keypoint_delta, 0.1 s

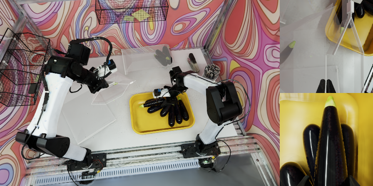R 109 804 409, -57 81 -14, -22 2 97, 51. L -171 574 377, 42 87 24, 51 -1 -86, 1. Camera 865, -2 86 50, 100 3 0

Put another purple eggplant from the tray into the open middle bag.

R500500501499501505501500496 L500500500498500504502500496
